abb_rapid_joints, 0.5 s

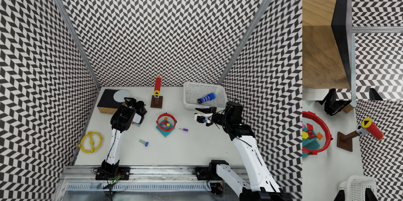R joints -3 53 52 -33 -43 -85, 278 -200 271, 64 65 -42, 61 -9 79, 27. L joints -22 135 67 72 -74 -86, 502 274 97, 63 78 0, 0 0 100, 43. Camera -118 68 881, 62 0 -79, 0 -100 0
T_ROB_R: MoveAbsJ [-2.6,52.5,52.1,-33.4,-42.6,-84.8], vmax, fine, tool0;
T_ROB_R: g_MoveTo 26.8;
T_ROB_L: MoveAbsJ [-22.2,135.0,67.0,72.2,-73.6,-86.4], vmax, fine, tool0;
T_ROB_L: g_MoveTo 43.4;

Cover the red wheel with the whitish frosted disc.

T_ROB_R: g_MoveTo 27.1;
T_ROB_L: MoveAbsJ [-22.1,135.4,68.3,71.6,-72.1,-86.6], vmax, fine, tool0;
T_ROB_L: g_MoveTo 43.0;
